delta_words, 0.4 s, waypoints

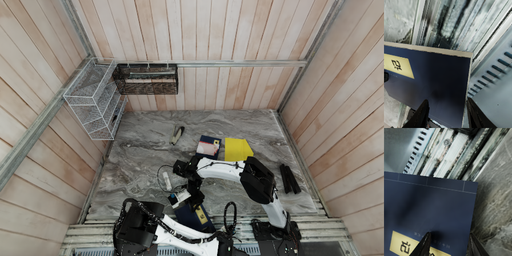R -16 832 225, -15 84 -51, -53 37 76, 47. L 39 815 94, -15 94 31, 42 34 -84, 48. Camera 876, -1 77 64, 100 1 0

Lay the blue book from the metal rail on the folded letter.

R right 1 up 25 near 4 tipleft 2 close 1 L left 11 up 11 away 8 tipaway 2 tipleft 2 close 1
